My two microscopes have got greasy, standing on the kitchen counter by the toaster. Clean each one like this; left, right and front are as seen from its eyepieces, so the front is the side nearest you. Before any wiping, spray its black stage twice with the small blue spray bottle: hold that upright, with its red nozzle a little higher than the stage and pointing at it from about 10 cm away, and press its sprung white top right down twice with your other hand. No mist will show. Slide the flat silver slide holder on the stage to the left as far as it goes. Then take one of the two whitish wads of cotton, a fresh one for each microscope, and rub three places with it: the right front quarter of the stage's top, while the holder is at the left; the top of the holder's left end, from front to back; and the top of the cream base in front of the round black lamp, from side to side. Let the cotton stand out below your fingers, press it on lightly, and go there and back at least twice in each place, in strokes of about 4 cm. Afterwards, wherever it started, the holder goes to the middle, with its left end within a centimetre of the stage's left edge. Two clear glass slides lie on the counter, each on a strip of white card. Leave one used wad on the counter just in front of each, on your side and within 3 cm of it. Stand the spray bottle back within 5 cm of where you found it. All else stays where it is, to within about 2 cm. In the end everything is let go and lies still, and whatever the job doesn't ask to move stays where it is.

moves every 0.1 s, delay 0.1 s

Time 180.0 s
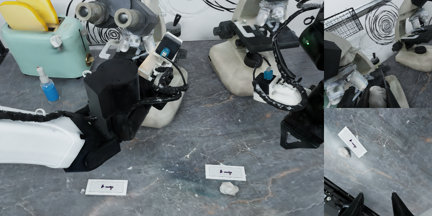C549 R561607321488599510568501573045 L497582355535502594584542467022

L495509463499512502500
L493513465497513501500
L486516466494513501500
L479519461492514501500
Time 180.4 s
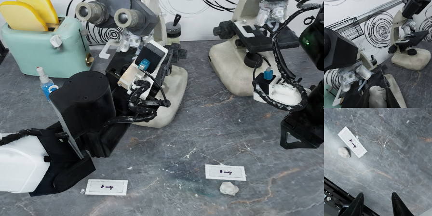C549 R561607321488599510568501573045 L494580345543500590582541460022

L471518473489512498500
L466522487485509497500
L462529498481506498500
L475535497482506501500
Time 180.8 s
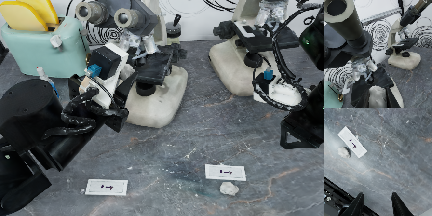C549 R561607321488599510568501573045 L482575338550498587583532454022

L478536498480508500500
L476536502478508499500
L466533506477507497500
L479529501481507498500
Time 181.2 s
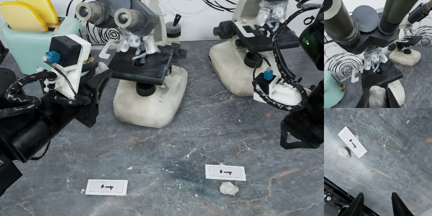C549 R561607321488599510568501573045 L468577342549506587585519451022

L485522504481509496500
L486516510481510495500
L476509519480508493500
L484510513483507494500
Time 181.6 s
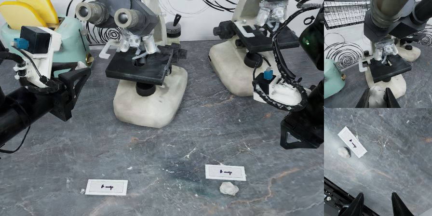C549 R561607321488599510568501573045 L460578345551513585585509448022

L492513515483508493500
L495514520483507493500
L490511531483504492500
L492509522487503494500
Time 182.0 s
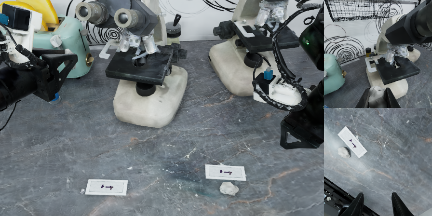C549 R561607321488599510568501573045 L453577353553519583585496447022

L505510522490500495500
L515513526492498497500
L517513532493495498500
L517512535495493499500
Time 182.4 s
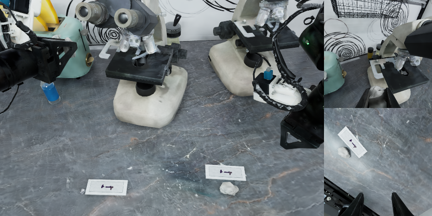C549 R561607321488599510568501573045 L453577362552522582585488449022

L514508533498492500500
L512505531499492500500
L510506527499493500500
L507507520499494500500
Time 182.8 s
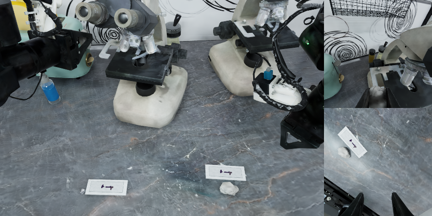C549 R561607321488599510568501573045 L459578372547523585588486455022

L505511515499495500500
L505515512499497501500
L506516510
L507517509498499501500
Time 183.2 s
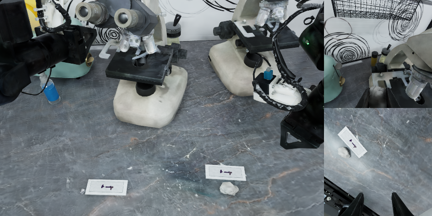C549 R561607321488599510568501573045 L459579376544523587590486459022

L508515508
L508515508499499500500
L508515508
L506513506
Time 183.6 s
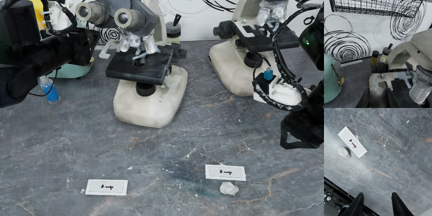C549 R561607321488599510568501573045 L460582378542523588591486460022

L505512504
L504511503
L504511502
L504512502497501501500
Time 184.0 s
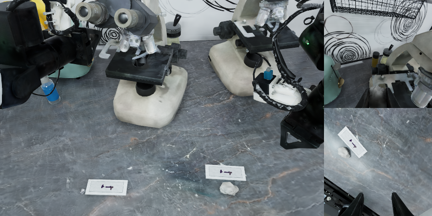C549 R561607321488599510568501573045 L461581378542522588591486461022

L504513502497501502500
L504511501497501501500
L503507500
L501503500
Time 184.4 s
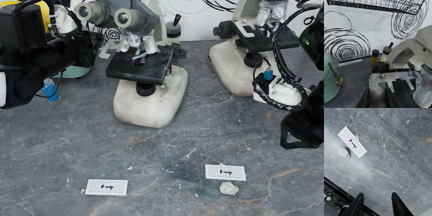C549 R561607321488599510568501573045 L461584379542524588591486460022

hold
hold
L500512500
L501521500
L500520499
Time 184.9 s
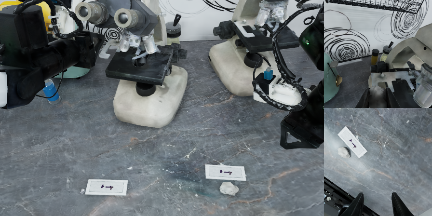C549 R561607321488599510568501573045 L462585379542524588591486460022

L500517497
L501509504
L503505511
L505505518
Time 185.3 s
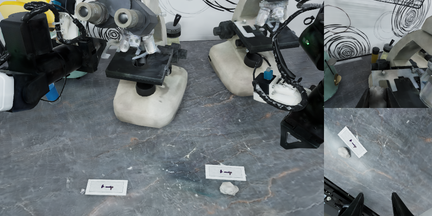C549 R561607321488599510568501573045 L462589381542524587591486460022

L506504521
L506505521
L505505520
L503505513
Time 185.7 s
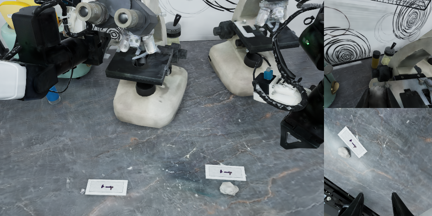C549 R561607321488599510568501573045 L464588387542523588591486460022

L501505505
L498506493
L495505484
L493506477
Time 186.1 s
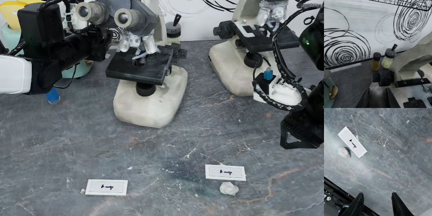C549 R561607321488599510568501573045 L464589390542523588591486460022

L492506471
L492505470
L492506471
L494506478
